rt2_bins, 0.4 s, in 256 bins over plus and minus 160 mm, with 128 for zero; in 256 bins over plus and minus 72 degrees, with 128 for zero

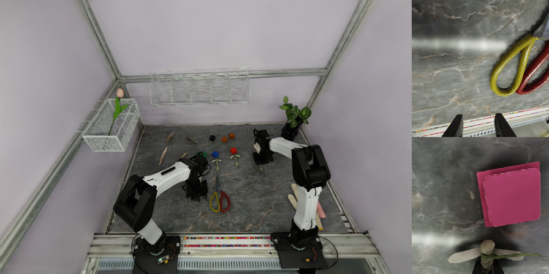R 401 -237 14, 16 -1 -99, 7 -100 2, 10. L 179 100 68, -24 -27 -93, 13 -96 24, 31. Camera -131 63 880, 66 1 -75, -3 -100 -4

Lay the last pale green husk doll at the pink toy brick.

0 128 128 128 128 128 128 242 128 128 128 128 128 128 170
